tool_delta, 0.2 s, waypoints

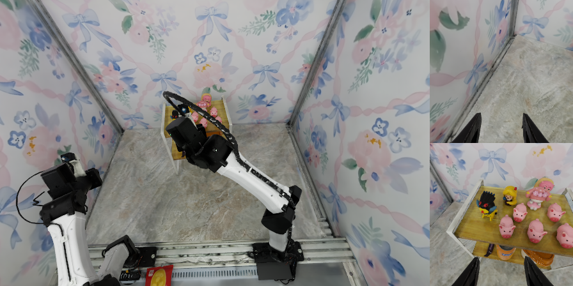R -114 480 442, -26 43 86, 96 -1 29, 48. L -513 610 339, -36 58 73, 90 -1 44, 48. Camera 892, -3 78 62, 100 3 0

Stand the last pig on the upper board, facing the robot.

R502507479498501503499 L500500500500500500501
